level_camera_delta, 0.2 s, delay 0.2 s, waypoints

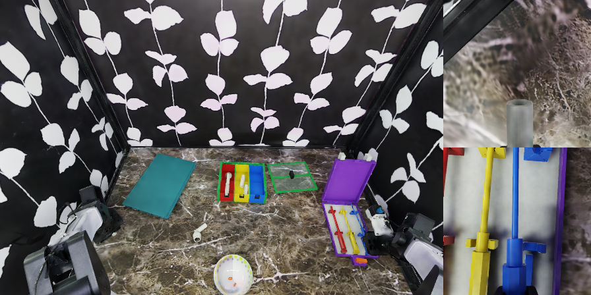R 495 780 306, 1 86 50, 100 -2 0, 14. L -411 779 345, -21 95 23, 67 -3 74, 15. Camera 836, -1 72 70, 100 1 0

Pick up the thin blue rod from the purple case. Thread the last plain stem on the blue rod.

R410470510518444489486 L600480470496575486485
